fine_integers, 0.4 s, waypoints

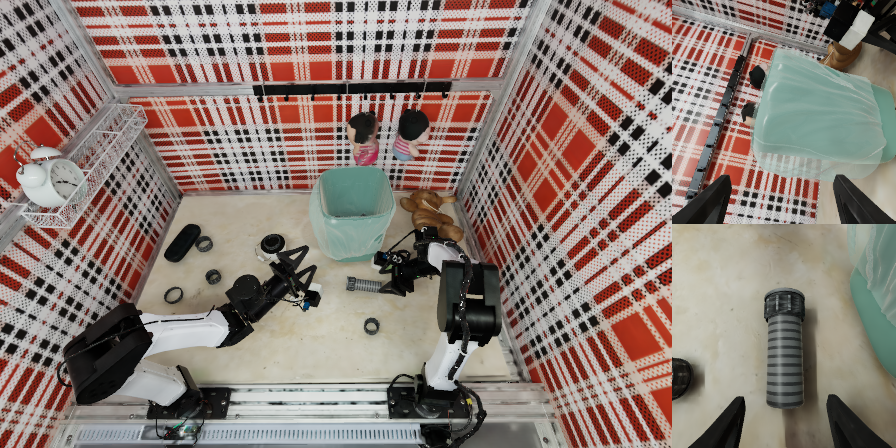R 317 -218 60, 8 68 -73, 99 -12 -1, 62. L 295 -3 220, 73 -68 2, -14 -19 -97, 72. Camera -129 -86 890, 63 1 -78, 0 -100 -2
31657,-21812,6014,-18996,-16790,-7464,6249,29525,-266,21969,-9828,16795,-19048,7205

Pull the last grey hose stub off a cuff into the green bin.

32137,-17867,1709,-19212,-16688,-7622,6162,29545,-288,21956,-9870,16789,-19073,7178
